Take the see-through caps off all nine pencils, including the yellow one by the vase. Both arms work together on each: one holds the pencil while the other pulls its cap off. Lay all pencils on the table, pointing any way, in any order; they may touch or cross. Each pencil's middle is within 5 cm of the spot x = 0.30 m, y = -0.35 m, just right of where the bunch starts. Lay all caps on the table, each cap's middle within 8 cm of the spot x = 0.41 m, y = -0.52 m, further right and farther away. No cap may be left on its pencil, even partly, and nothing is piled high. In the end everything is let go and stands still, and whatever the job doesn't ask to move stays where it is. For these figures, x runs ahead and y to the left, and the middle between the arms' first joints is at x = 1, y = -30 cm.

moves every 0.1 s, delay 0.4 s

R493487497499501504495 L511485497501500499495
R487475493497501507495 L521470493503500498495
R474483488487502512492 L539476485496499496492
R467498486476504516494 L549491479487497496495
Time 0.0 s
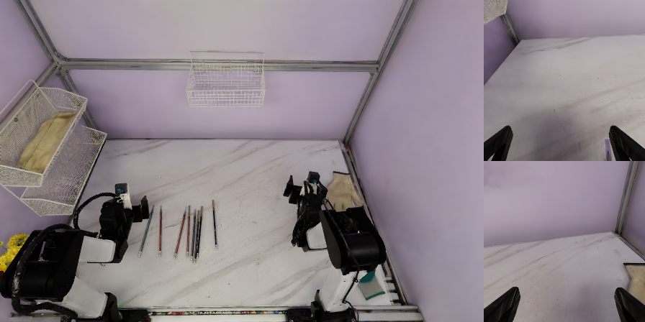C551 R562696389513513598599507486092 L405707373484537591599509514092

R463523483465506518492 L553509473478495496492
R466542477457507518494 L550516469474492498494
R469545470455508517492 L546513465475490498492
R470538466456509517494 L545507464477489499495
R469529465459509518492 L545507464478489499492
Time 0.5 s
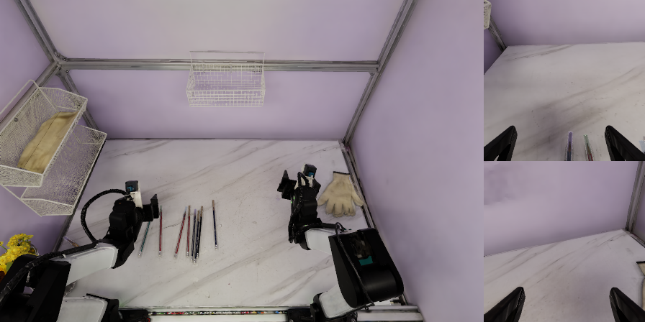C551 R552687387509522597598517487082 L422699369491540591600506507082

R468527464460509518494 L544510464478489500494
R467532462459508518492 L544513463478489500492
R465533461458507518494 L544512463479489500495
R464530461459507519492 L545512464480490500492
R462526461460507519494 L546512465481491500494
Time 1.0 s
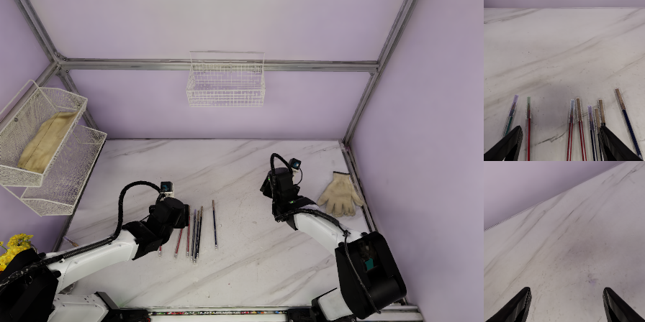C551 R535693382502563578591531473069 L450699359495563577600501505070

R468521464466506516492 L537512469483492500492
R473517468471505514495 L528511473485493501495
R482512473478503510492 L512509480489494502492
R487507480484502507494 L505506485492495502495
R492503485490501503500 L498504490495496503500
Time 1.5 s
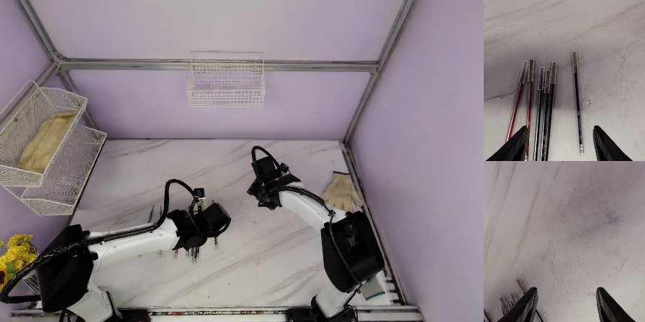C551 R521702374488589544581535452056 L476702347495580560600499509059

R496501490493501501500 L497502494497497503500
R498500492495501500500 L497501496498498503500
R498500494496500500500 L497501497498499503500
R499501494496500500500 L498500497
R499501495 L498500498
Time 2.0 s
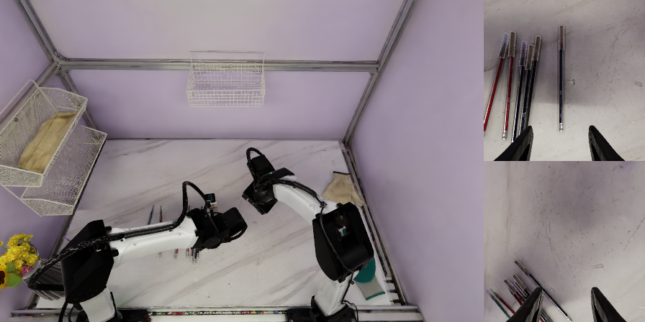C551 R515705368479594526575533442047 L483704342494586551599499514051

R499501496 L498500498
R500500498 L498501499
hold
hold
hold
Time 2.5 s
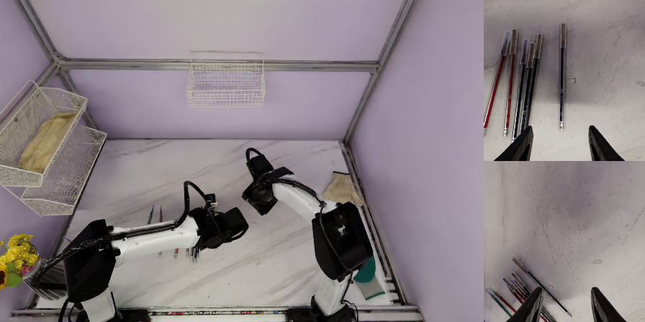C551 R514706366479595523575531441047 L483704341492586550599500515051

hold
L501508503501500499490
L501518506501500499490
L500533510501501499486
L498545512501501499491
L498542512502501499491
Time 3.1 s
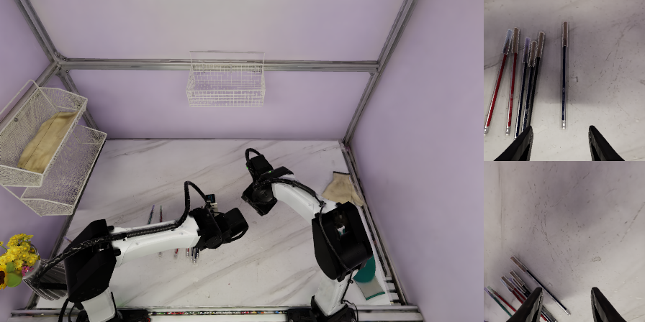C551 R514705366479595521575530441047 L482705341491587549599501515049

L500533513502501497495
L503519512503501496500
L503511509503501496500
L499512506501501499500
L495515503499501502500
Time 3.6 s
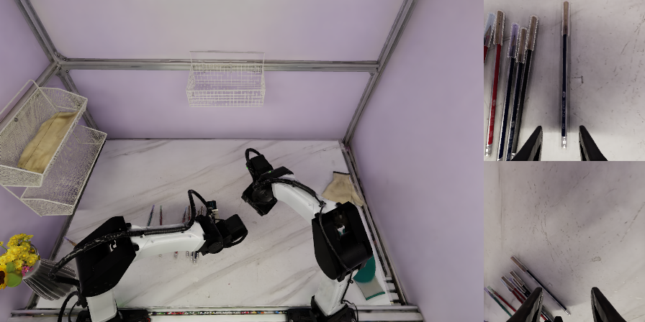C551 R514705366479595521575530441047 L482718342491587549599502515030

L492517501498501504500
L491517500498501504500
L491514500498501504500
L491513500498501503500
L491511500498501503500
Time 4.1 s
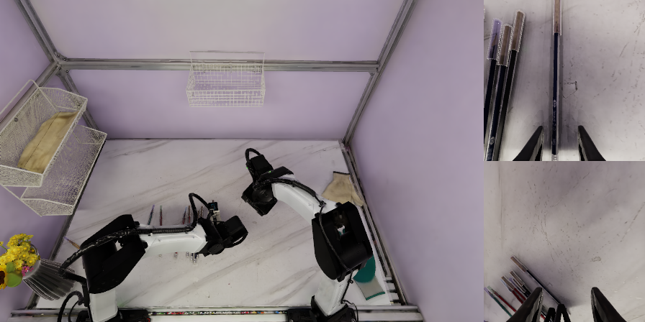C551 R514705366479595521575530441047 L484722344493586551599499515029

L492510500498500503500
L491510500498500503500
L491510500498500503500
L491510500498500503500
L491510500498500503500
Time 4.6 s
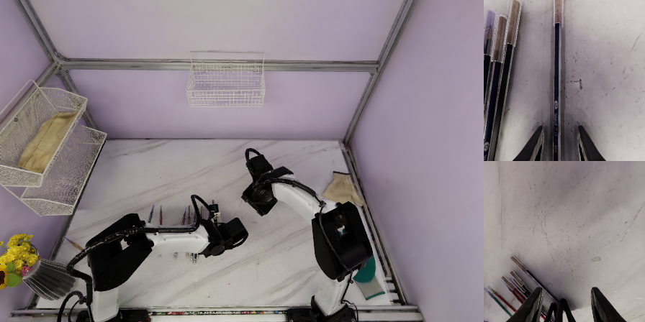C551 R514705366478595521575530441047 L483725344492586550599501514029

L491510500498500503500
L491509500498500503500
L492509498498501503500
L492509497498501503500
L492509497498501503500
L492509496497500503500
L492509496497500503500
L492509496497500503500
L492508496497500503500
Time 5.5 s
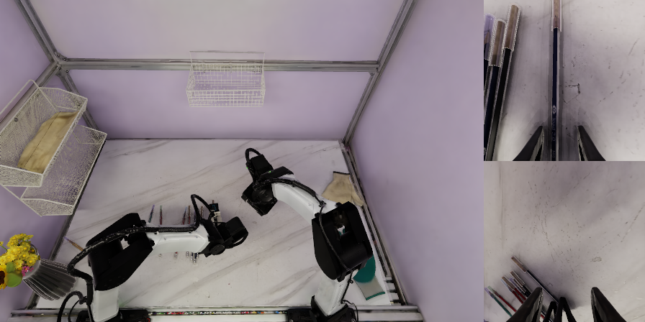C551 R514705366478595522575530441047 L484725345492586551599501514029

L492507496497500503486
L493506496497500502486
L493506495497500502483
L494507494497500502490
L494506494497500502490
L495506494497500501494
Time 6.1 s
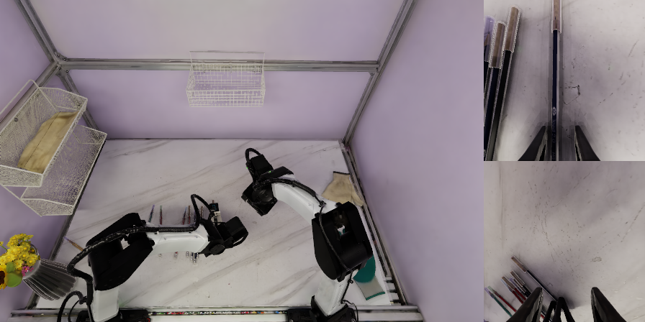C551 R514705366478595522575530441047 L483725346492585551599501514020

R500501500 L498493495498501498495
L501480497500501495495
R500502500 L503471497501506494495
R500503500 L506463498502512494495
R500504500 L513463496501522495495
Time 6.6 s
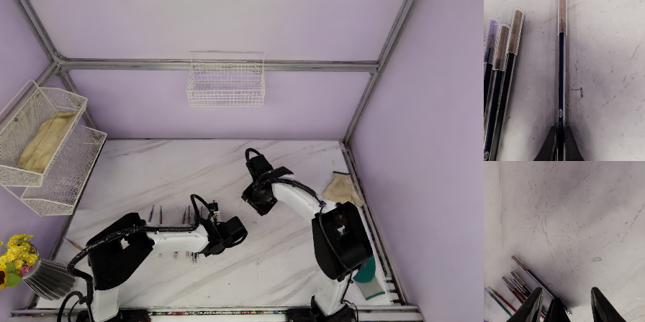C551 R514705366478595522575530441047 L483725346491585552599501514005

R500505499 L521465497502530496495
R500505499 L529472496503535496495
R501505498 L533477496503538496495
R501506498 L537478496504540495495
R502507497 L540477495504541493495
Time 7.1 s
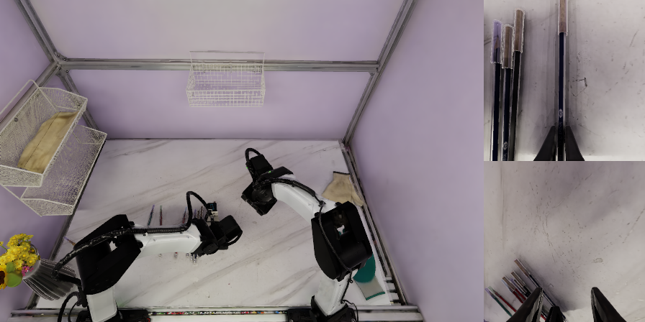C551 R514706366478595522575531441047 L481722343497587549600503502005

R502508497 L537477495504536493495
R502508496 L533477495504531492495
R502509495499500498500 L528477497503523492495
R502509495 L523477499504517492495
R503509494 L519476501504511492495
